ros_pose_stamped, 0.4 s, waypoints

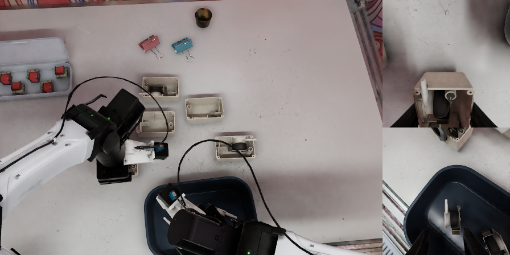R 110 -14 96, 28 44 -85, 72 -68 -12, 41. L 251 127 49, 2 -6 -100, -99 -10 -1, 56. Camera 10 -15 878, 38 -2 -93, 1 -100 2
right_pose: {position: {x: 0.1098, y: -0.0136, z: 0.0960}, orientation: {x: -0.890, y: -0.366, z: -0.224, w: 0.157}}
right_gripper: {position: 0.0414}
left_pose: {position: {x: 0.2511, y: 0.1273, z: 0.0491}, orientation: {x: 0.742, y: -0.669, z: 0.027, w: 0.017}}
left_gripper: {position: 0.0558}

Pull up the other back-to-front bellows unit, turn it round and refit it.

right_gripper: {position: 0.0426}
left_pose: {position: {x: 0.2482, y: 0.1241, z: 0.0411}, orientation: {x: 0.738, y: -0.673, z: 0.028, w: 0.029}}
left_gripper: {position: 0.0451}
